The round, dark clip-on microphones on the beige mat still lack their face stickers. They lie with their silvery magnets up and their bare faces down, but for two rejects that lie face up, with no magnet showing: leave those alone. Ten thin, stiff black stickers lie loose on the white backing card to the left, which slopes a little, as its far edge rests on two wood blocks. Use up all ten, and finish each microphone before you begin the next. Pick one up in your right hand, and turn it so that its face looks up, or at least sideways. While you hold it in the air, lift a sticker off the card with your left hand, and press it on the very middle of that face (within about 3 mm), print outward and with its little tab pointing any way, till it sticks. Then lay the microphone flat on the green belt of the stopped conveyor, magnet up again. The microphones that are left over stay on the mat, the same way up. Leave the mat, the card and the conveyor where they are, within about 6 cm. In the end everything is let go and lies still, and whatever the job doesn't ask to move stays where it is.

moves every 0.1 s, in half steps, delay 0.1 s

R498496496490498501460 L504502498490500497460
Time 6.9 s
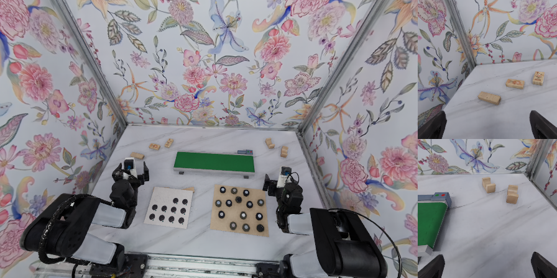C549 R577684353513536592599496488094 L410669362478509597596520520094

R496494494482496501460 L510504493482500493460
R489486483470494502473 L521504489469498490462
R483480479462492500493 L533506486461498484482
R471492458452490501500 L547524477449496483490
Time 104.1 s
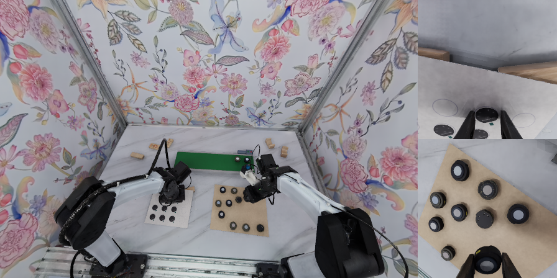C549 R537685329460591506583533544029 L460701331502600509599497514024

R433414482488512561500 L496506496
R431414484488512563500 L496506496
R429412488488512563500 L496506498
R427410492488514565500 L496504496498500502506
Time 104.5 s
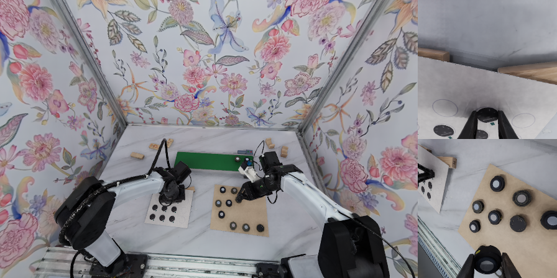C549 R530677328441581505576553538029 L460701331502600509599497514024

R426408497490514565500 L496504496
R426408499492512567500 L496498496
R423414493490510567500 L496492496
R421420487486508565500 L496480494
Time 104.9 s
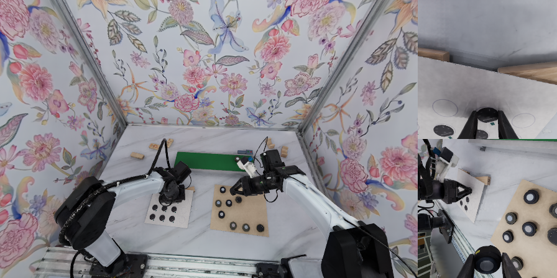C549 R521666329423563508562573529029 L460701331502600509599497514024

R421420489486508565500 L496470492
R422414495488508565500 L496458492500502492500
R426412499490508565500 L498446492499502482500
R432414502490506565500 L504428492502506466500
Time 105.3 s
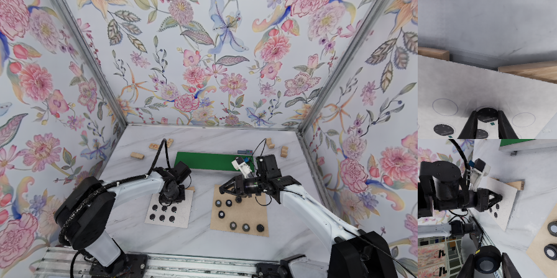C549 R508659327408539509540590516029 L459700330504600507599495514023

R440414502490506565500 L506414494505508456500
R452416503492508563500 L514404493507512447500
R460420502492508563500 L524398493509514443500
R470430504490508561500 L531392490508516441500
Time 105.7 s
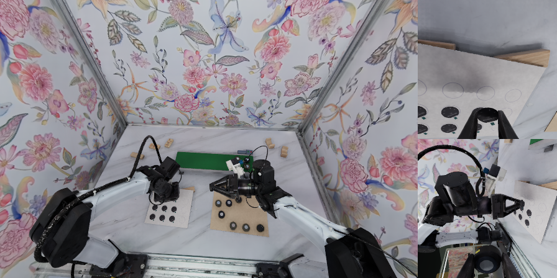C549 R499654327402515512516599504029 L459690330525596509596474513023

R478434503490510559500 L537386488510518441500
R488434503493512553500 L541382487510518441500
R494432500499512546500 L543380485510520439500
R500434498506510536500 L545378485510520439500
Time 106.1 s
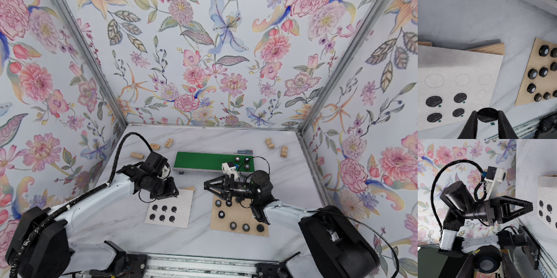C549 R495652327401498515497600492029 L462679329546588510588453509023

R502446498509508523500 L547372487512520437500
R504462498509506515500 L551366487514520437500
R504474498509506509500 L556360493516520435500
R504478498508504507500 L558358494516518435500
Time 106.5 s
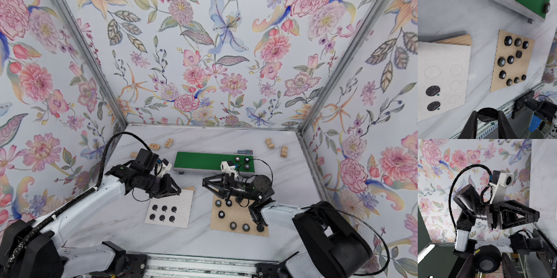C549 R494647328402489517488599492029 L467668327567574507574433505023

R504480498508504507500 L556362499516516437500
R504480498510504507500 L548370501515514445500
R504480498510504507500 L544380501515512447500
R504482498510504505500 L538390500513512449500
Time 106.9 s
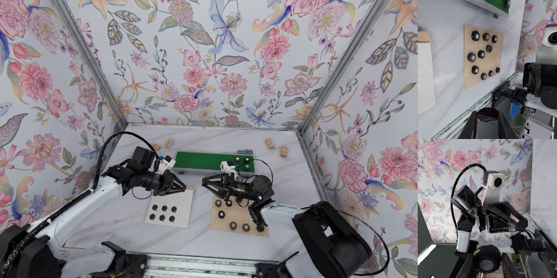C549 R494647327402488517487599492029 L475658326583555502555417503023

R506484498510504505500 L534398500513510453500
R504486498508504505500 L528412496514510459500
R504490498506502504500 L522422493510510459500
R504494498 L521426491507510457500
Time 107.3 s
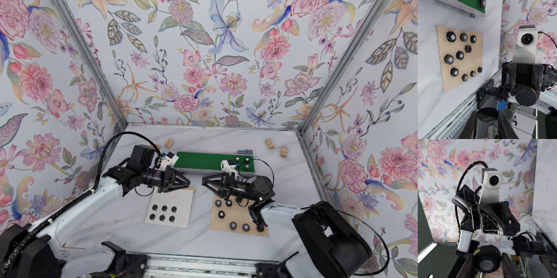C549 R494645328403485518484599496029 L479652327591542501542409503023

R502500498 L521426489507512453500
L519428491507510453500
L518426493509510455500
L514426495512510465500
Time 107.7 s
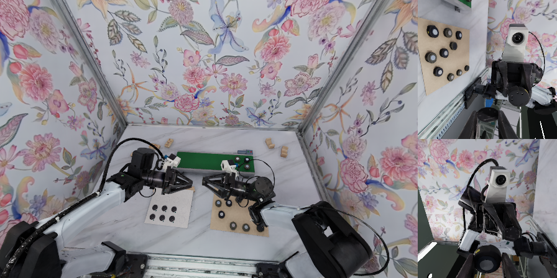C549 R494645327403485518484599496029 L482651327596527498527404509023

L512428495516510473500
L508436496517508481500
L504450494515508485500
L502458492513506489500
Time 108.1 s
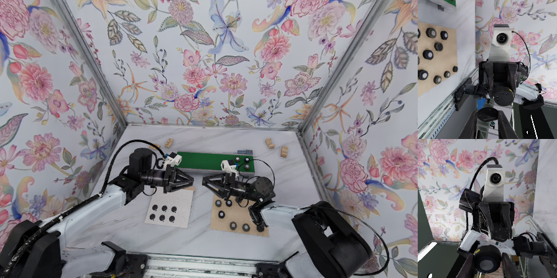C549 R494645327403485518484599496029 L483647327598520498520402507023

L502462492513506491500
L500464492511506491500
L500466492511506491500
L500468494512504493500
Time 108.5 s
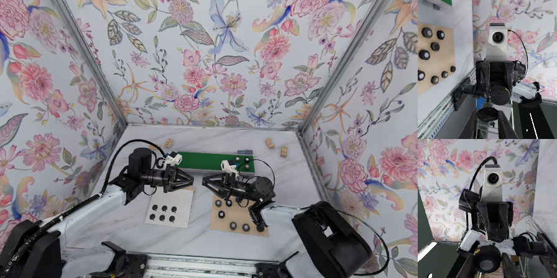C549 R494645327403485518484599496029 L483645327598517496518402506023

L500474496510502495500
L500482498506500498500
L500490502
L500494504
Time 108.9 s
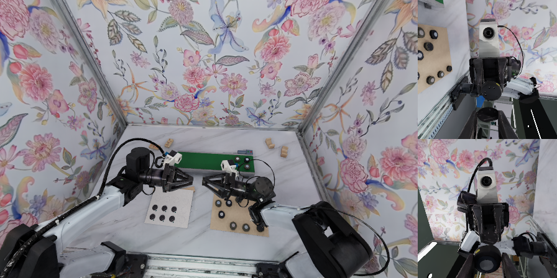C549 R494645327403485518484599497029 L483643326599515496516401502023

L500494504
L500496504
L502498504
hold
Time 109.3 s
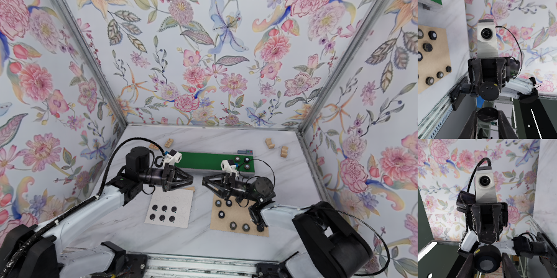C549 R494645327403485518484599497029 L483642326599515496515401501023

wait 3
L508504502
L514504501
L520504501
L522504503
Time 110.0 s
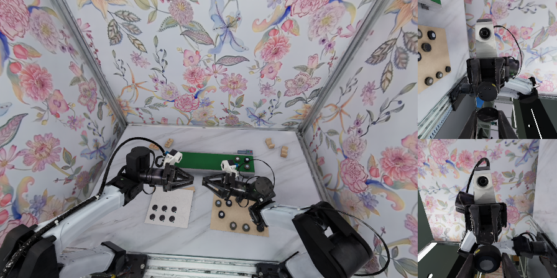C549 R494645327403485518484599496029 L484642325599515495515401501023

L516506507
L517508509
L519508509
L516506507
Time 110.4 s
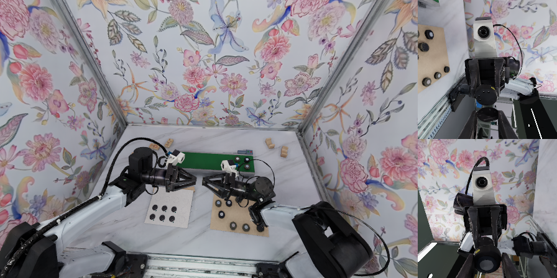C549 R494645327403485518484599496029 L487642325599515495515401502023

L512506507
L506504508
L504504508
L504506506
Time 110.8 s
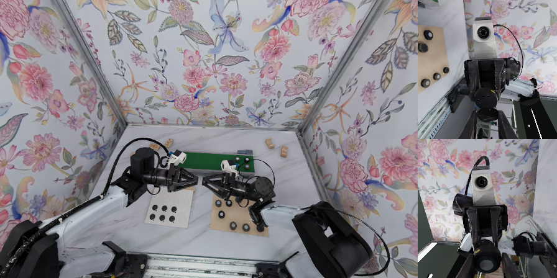C549 R494645327403485518484599496029 L487642325599515495515401502023

L504506506
L504504506
L502504504
hold
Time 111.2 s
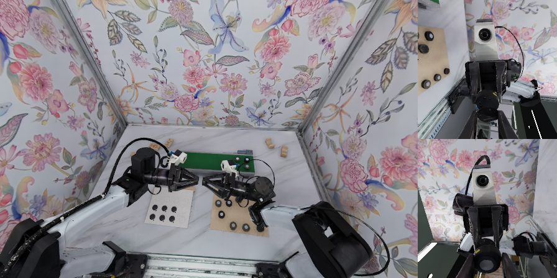C549 R494645327403485518484599496029 L488643326599516496516401502023

hold
hold
L502502500
L504502500
L506504500
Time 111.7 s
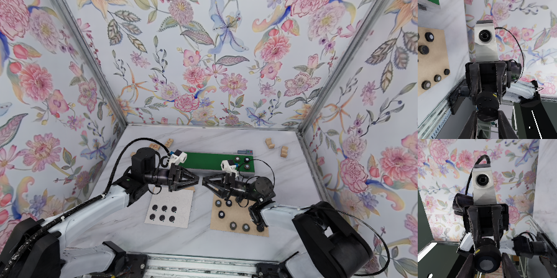C549 R494645327403485518484599496029 L488643326599515496516401502023

L506502500
L508502500
L510502499
L512502501
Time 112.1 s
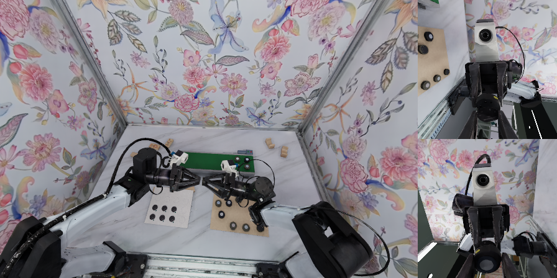C549 R494645327403485518484599496029 L489643326599516496516401502023

L514502501
L518502503
L522502501
L516502501
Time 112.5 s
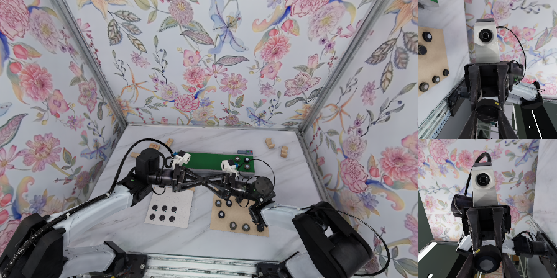C549 R494645328403485518484599496029 L492644326599516496516401502023

R498498496 L512502497
R496498494 L504502496
R496500494 L498500494
R496500494 L496500494
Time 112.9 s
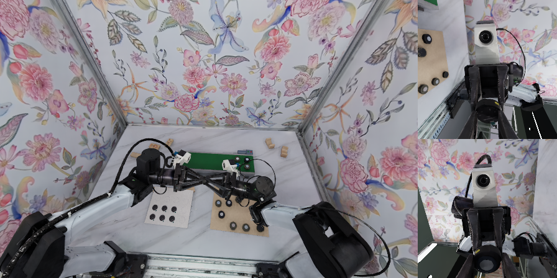C549 R495645328403485519484599496029 L492643327599515497515401502024

R496500494 L494500494
R496500494 L494500494
R496500494 L494500494
R498500494 L496500494500502500520
R498500496 L496500494500502502520
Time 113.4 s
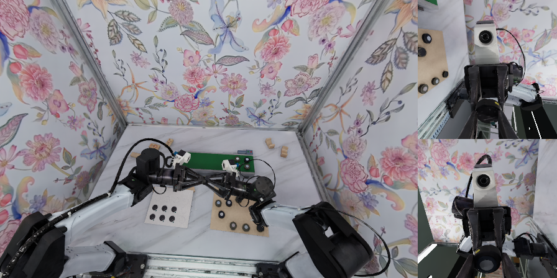C549 R495645328403485520484599496029 L492643327599515497515401502027

R498500496 L496500494500502502513
R506502508 L496500494
R509500511 L498500494
R509500511 L498498494
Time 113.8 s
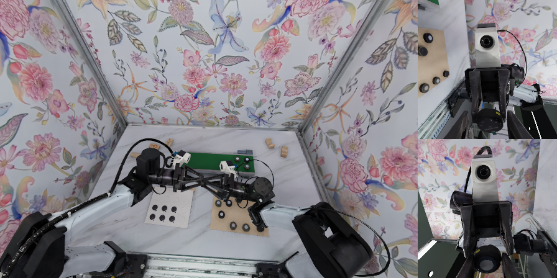C549 R493645326402485516484599496029 L492644327599516497516401502043

R506500508 L496496496
R504500508 L494494496
R504500506 L488494499
R502500504 L484494499
